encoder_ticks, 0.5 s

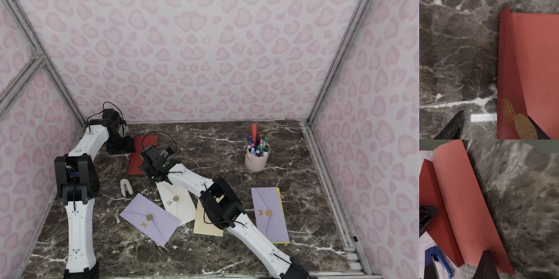R joints 47 160 139 -24 1 80, 466 206 14, 48 51 -72, -36 -63 -69, 0. L joints 2 144 126 -57 5 0, 551 310 36, 26 -9 -96, 2 -100 9, 64. Camera -106 -57 917, 63 -1 -78, -2 -100 0
2587,3869,3634,1771,2056,2964,0,2074,3682,3486,1397,2108,2050,64

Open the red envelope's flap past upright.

2587,3877,3633,1763,2058,2962,0,2097,3662,3475,1411,2109,2077,53
